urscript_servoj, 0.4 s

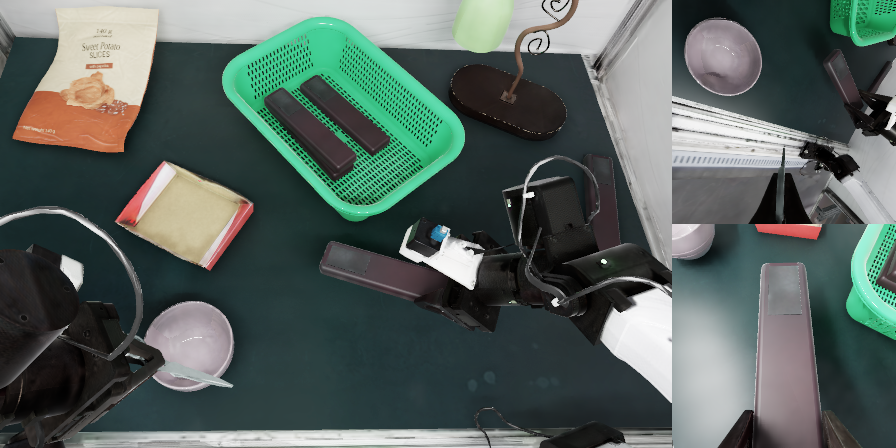R joints 18 65 42 -39 -27 -44, 226 -150 123, 25 56 -79, 93 -37 3, 47. L joints -59 48 69 -78 1 -88, 97 150 262, 28 -47 -84, 42 -72 55, 4. Camera -7 6 728, 47 -5 -88, -1 -100 5
servoj([0.3105, 1.1338, 0.7366, -0.6769, -0.4796, -0.7651]) # right
rq_move(122) # right
servoj([-1.0249, 0.8339, 1.2117, -1.3610, 0.0091, -1.5419]) # left
rq_move(245) # left

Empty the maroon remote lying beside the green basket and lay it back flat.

servoj([0.5595, 1.2481, 1.1011, -0.9987, -0.3378, -0.6929]) # right
rq_move(253) # right
servoj([-1.2509, 0.7970, 1.1488, -1.3003, -0.3298, -1.5920]) # left
rq_move(255) # left
